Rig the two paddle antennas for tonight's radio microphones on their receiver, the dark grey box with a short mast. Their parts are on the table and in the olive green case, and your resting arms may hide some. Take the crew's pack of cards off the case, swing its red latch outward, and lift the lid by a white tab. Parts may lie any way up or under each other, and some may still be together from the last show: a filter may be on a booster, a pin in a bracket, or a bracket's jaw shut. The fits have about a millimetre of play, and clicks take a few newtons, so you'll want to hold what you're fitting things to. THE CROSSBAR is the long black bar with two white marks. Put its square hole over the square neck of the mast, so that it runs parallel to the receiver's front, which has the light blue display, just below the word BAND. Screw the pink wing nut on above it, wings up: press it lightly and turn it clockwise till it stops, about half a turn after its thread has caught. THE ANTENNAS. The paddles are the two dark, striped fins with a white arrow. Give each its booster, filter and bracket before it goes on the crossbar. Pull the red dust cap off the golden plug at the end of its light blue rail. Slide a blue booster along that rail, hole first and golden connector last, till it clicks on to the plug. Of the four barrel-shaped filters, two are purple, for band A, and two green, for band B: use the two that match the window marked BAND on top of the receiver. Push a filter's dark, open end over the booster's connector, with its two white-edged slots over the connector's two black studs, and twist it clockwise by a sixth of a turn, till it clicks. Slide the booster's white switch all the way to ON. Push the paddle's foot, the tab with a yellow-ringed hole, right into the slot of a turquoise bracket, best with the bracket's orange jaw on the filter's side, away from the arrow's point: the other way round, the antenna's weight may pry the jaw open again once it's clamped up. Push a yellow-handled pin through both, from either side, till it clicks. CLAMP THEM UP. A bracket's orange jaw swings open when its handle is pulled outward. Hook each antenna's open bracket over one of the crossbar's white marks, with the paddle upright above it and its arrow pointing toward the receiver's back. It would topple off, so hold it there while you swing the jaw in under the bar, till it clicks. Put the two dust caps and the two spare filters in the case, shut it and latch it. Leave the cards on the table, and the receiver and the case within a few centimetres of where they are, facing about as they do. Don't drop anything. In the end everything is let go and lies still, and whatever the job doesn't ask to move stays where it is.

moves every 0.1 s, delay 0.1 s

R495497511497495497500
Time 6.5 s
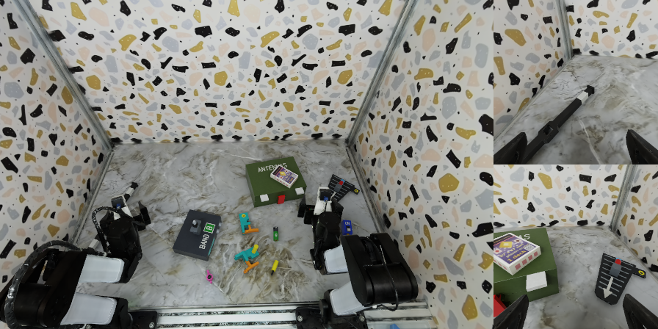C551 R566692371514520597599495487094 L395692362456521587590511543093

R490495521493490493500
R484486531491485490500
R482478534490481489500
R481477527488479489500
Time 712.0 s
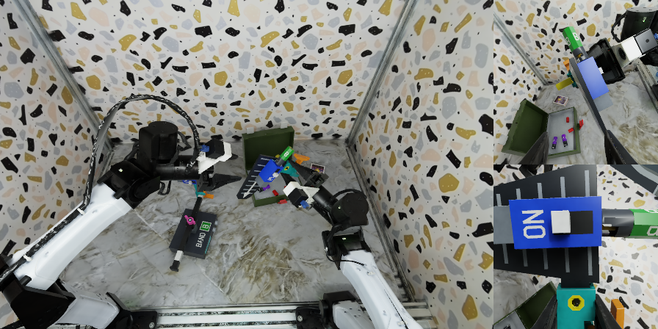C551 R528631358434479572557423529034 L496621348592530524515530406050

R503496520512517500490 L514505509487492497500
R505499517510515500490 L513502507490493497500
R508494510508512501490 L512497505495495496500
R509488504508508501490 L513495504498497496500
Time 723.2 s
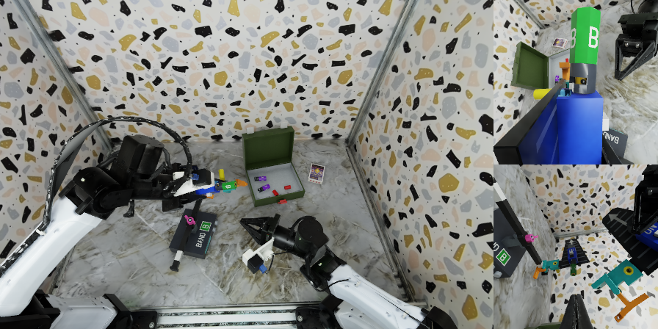C551 R497662332409504542503401516000 L473634340565566538512540409032

R475502488506490491500 L461528481494502519490
R469507485506488489500 L455536479491502522490
R478504491505492492500 L464532482491501519490
R478505492506492492500 L464537480489502519490
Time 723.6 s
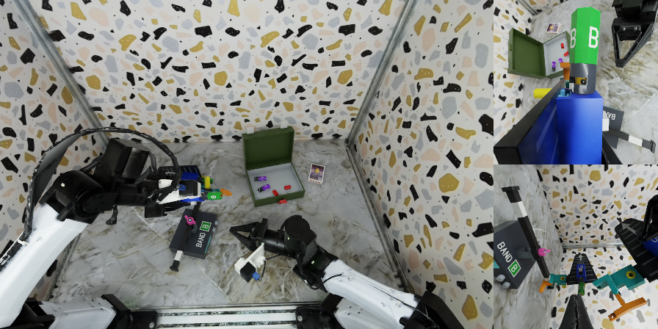C551 R490665327406512532492401513000 L463637336557573537505543410032

R476507490506491491500 L463542479486503519490
R469509486506489490500 L456547477484503521490
R477505490506492493500 L465539479485503518490
R476507491506492493500 L467537474484504517490
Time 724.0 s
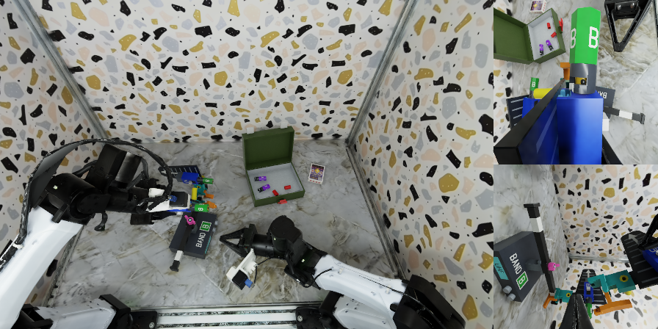C551 R483670323405521523481402509000 L454644333548581533498539408032

R472509490506492493500 L466538471482505516490
R466510488506490492500 L462542469480505517490
R474505492506493495500 L469535472481504514490
R477501498505496498500 L475531471481505512490
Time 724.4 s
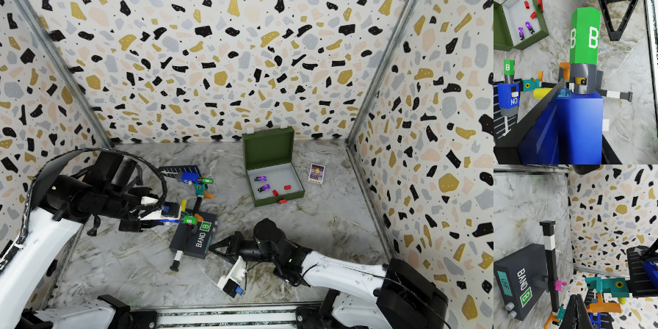C551 R475676318405529515472404503000 L445651330540588526491532406032

R477499501504498499500 L478528471481505510490
R475498502504498501500 L479528470480504510490
R476494503504498502500 L481526470479504509490
R482489504504499503500 L486521472481503507490
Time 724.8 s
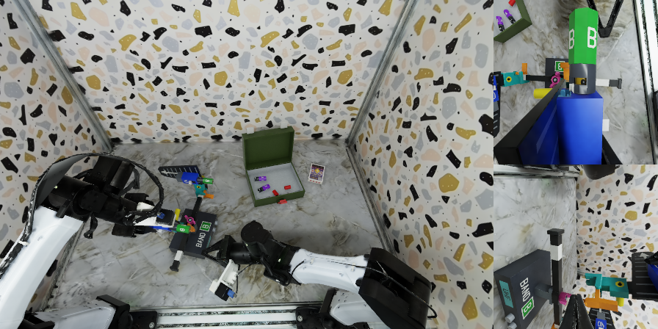C551 R469680317407533513466406502000 L441655327536591519485526404032

R487486503504499504500 L489521475480502506490
R491485503504499504500 L492523476478502506490
R492487502503498504500 L493524477476502506490
R492488502503498504500 L494525477474501505490
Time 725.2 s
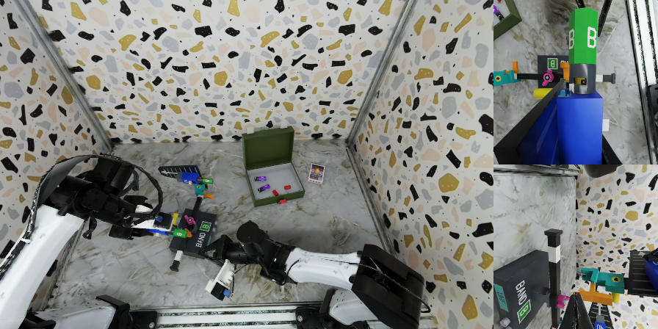C551 R468680318407533514467406501000 L439657326533593514482521404032

R492488502503498504500 L493524476474501505490
R493490501502498503500 L494522475475501504490
R496493500 L494518474477501504490
R498497498 L495515474479501503490
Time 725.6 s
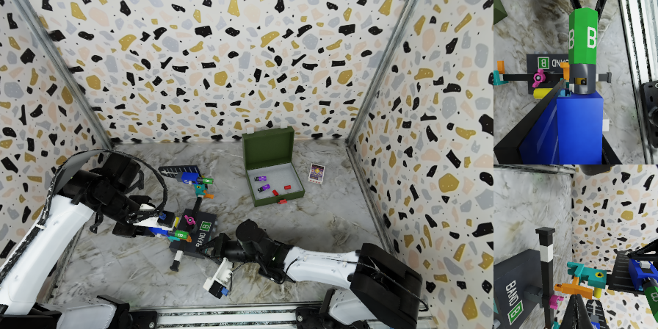C551 R466678319406530514469405498000 L439661327532595506481513403032

R499500498 L494512473481500503490
R500501498 L494512473481500503490
L494512474481500503490
L494511474481500503490
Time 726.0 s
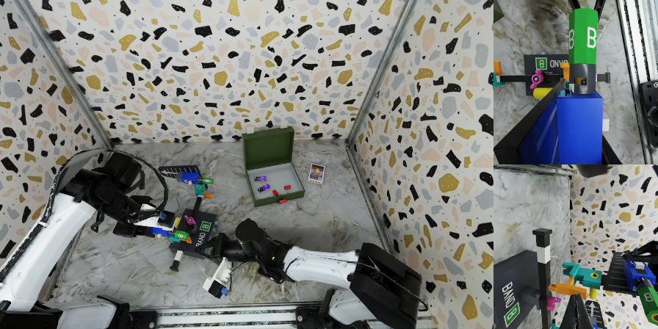C551 R465677318405530513470405498000 L439662327532595505480512403032

L495510475483499503490
L495506477486500503490
L495503480490500503490
L496501485492500502490
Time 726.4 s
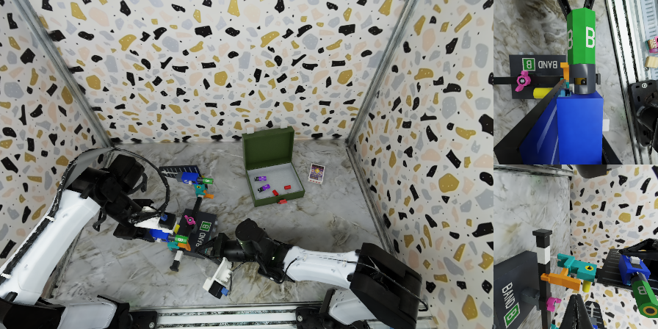C551 R465677318405530513470405498000 L438664324531595496480503402032

L497501488494500502490
L497500490495500502490
L497500491496499502490
L497500491496499502490
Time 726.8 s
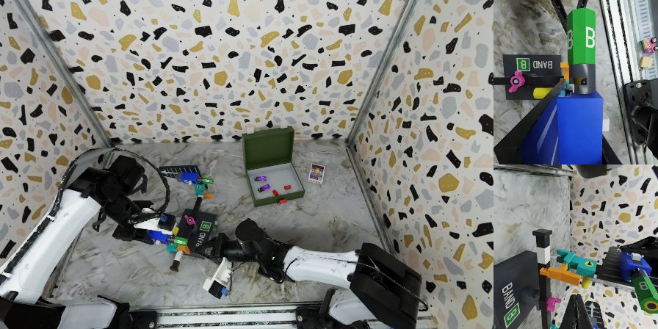C551 R465677318405530513470405498000 L438664323530595494480500402032

L497500491496499502490
L497500492496499502490
L496500492496500502490
L496500492496500502490
L496500492496500502490
L497500492496500501490
L497500492496500501490
L498502487497500501490
L498504482497500501490
L498504483497500501490
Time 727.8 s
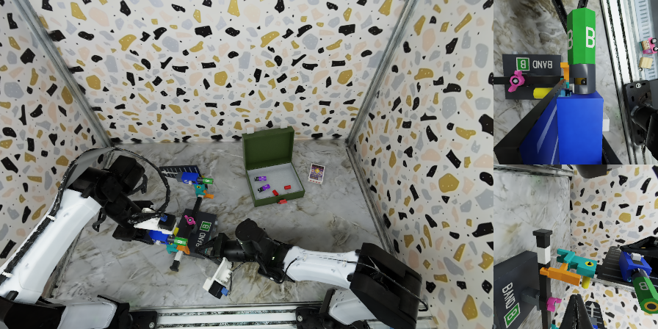C551 R465677318405530513470405498000 L438665323530595493481499402032

L498505485
L499506488
L499507489
L500507493
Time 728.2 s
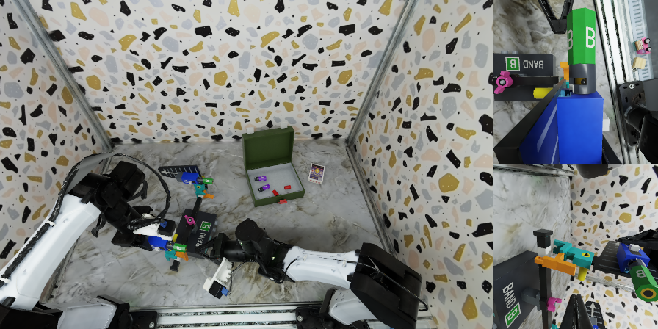C551 R466677318405530513469405498000 L438667319529595491481496402032

L501507497
L501508499
L502507502504500499490
L503504505505500499490
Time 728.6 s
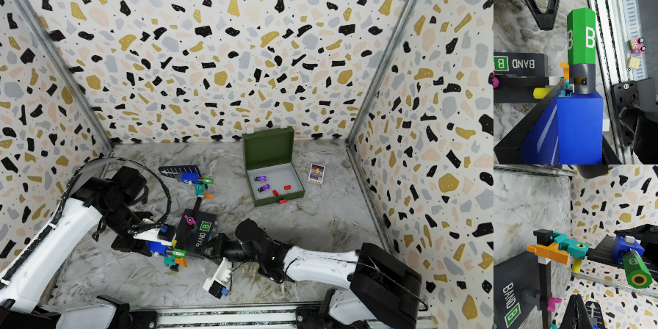C551 R466677318405530513469405498000 L437669316528595487481492402032

L503501507506500498490
L504500509506501498490
L503500509507501498490
L503500509506500498490
L503501509506500498490
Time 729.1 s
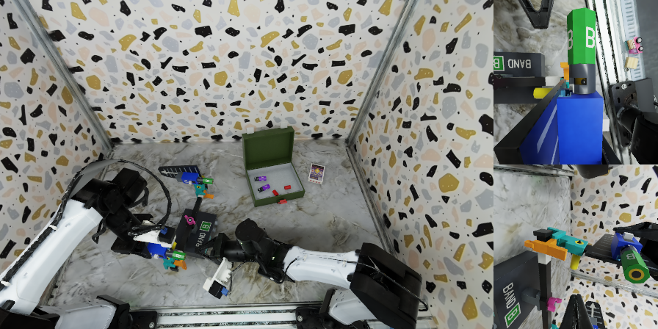C551 R466677318405530513469405498000 L437670315528595487481492402032

L504501510506500498490
L504501511506500498490
L504500513506500498490
L505500513506500498490
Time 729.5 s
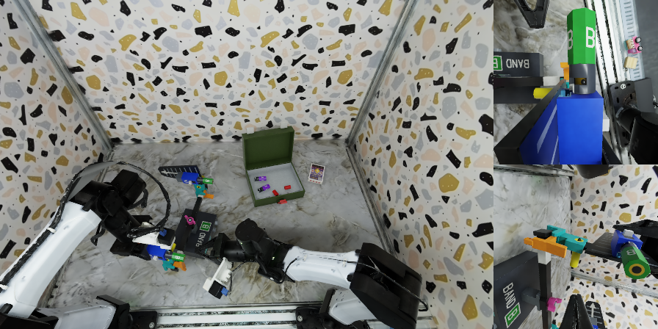C551 R466677318405530513469405498000 L437670314528595487481492402032

L504500512506500498490
L503500510504500499490
L502500507503500499490
L501500503
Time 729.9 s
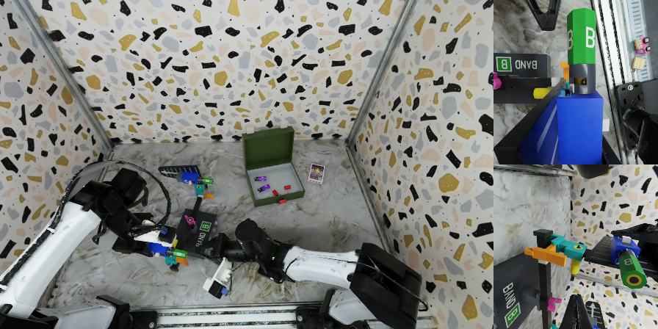C551 R466677318405530513469405498000 L438670317530595491481497402032

hold
hold
hold
hold
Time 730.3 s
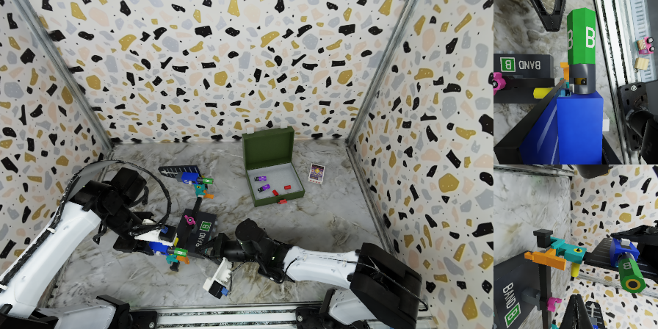C551 R466677318405530513469405498000 L438670318530595492481498402032

L499500500499500501490
L499499501498500501490
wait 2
L499499501
L499498501
L499498501
